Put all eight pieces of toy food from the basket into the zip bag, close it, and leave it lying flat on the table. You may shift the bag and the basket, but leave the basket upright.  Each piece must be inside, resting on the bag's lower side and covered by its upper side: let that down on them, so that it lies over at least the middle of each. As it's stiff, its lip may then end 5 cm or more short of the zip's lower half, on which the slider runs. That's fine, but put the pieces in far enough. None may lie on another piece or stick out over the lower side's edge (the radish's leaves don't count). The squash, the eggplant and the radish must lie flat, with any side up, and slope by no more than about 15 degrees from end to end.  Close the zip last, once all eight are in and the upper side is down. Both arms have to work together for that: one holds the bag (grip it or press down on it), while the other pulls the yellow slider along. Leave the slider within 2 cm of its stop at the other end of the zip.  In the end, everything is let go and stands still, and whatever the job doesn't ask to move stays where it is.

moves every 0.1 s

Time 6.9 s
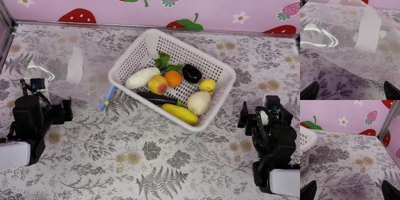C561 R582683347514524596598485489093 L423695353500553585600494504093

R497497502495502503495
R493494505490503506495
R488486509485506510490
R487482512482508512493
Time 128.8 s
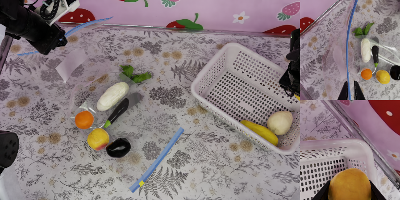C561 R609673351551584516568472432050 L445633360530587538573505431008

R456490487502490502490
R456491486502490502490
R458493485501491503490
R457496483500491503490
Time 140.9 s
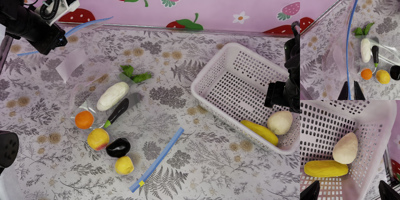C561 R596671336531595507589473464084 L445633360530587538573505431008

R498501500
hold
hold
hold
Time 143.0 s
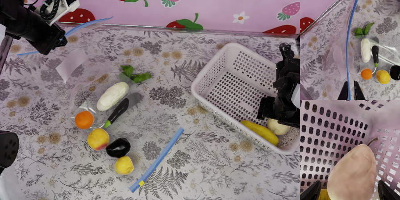C561 R600695338530595507590474464081 L445633360530587538573505431008

R503514498
R503512497
R503509496
R503508495
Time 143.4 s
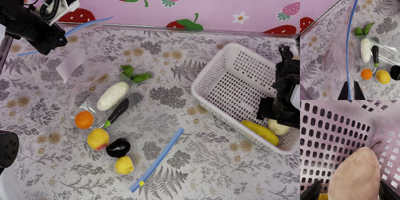C561 R600697339530595508590474464081 L445633360530587538573505431008

R502507495
R502507494
R502507494
R502505494
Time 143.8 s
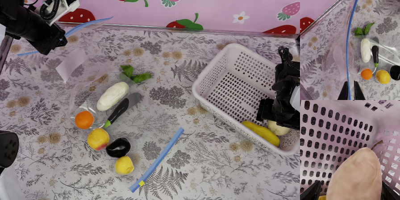C561 R600698338530595508590474464081 L445633360530587538573505431008

R502502497
hold
hold
hold
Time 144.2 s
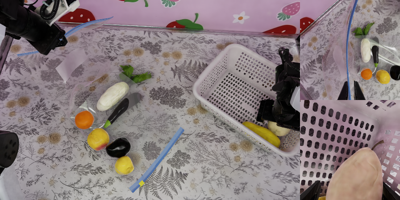C561 R601699338530595507590474464081 L445633360530587538573505431008

R500500499500500500460
R500500499500500500460
R499500500500500500460
R499499501500500500460
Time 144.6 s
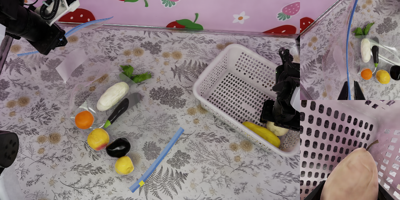C561 R601699337530595507589474464065 L445633360530587538573505431008

R499499501500500500460
R499499501500500500460
R499489501
R499480502
R496459505
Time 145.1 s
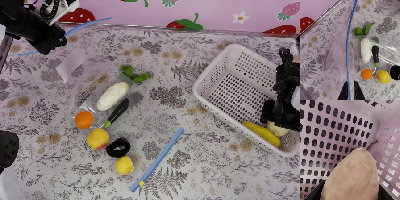C561 R601698337530595505589473464065 L445633360530587538573505431008

R494440509
R492425512503500500490
R488419509
R489435502
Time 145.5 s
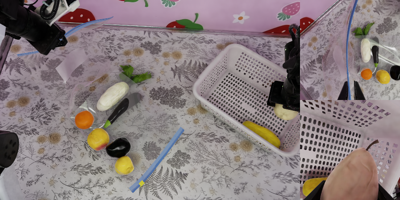C561 R600678343530595509590475464065 L445633360530587538573505431008

R491454495
R494478490497502500490
R496489491497502500490
R497493496
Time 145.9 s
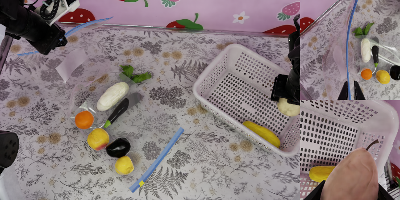C561 R598671341530595505590474465065 L445633360530587538573505431008

R498492501
R498492504503501499490
R498492505504501499490
R498493505503501499490
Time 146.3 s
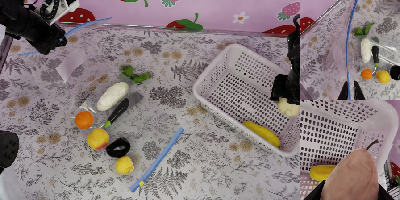C561 R598670341530595505590474464064 L445633360530587538573505431008

R499494503
R500496502
hold
hold
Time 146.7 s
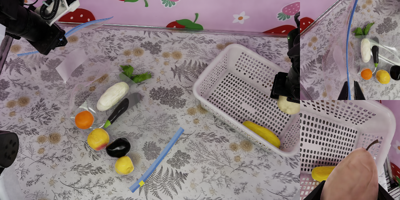C561 R598669342531595507589474463064 L445633360530587538573505431008

hold
R486499498501499501490
R471497497501497502490
R459496495502496502490
R454495493502497503490
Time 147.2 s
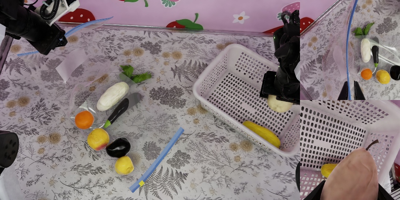C561 R588669343530595509591474467064 L445633360530587538573505431008

R456494491503498504490
R457493491503499504490
R457494490503499505490
R456494490502499505490
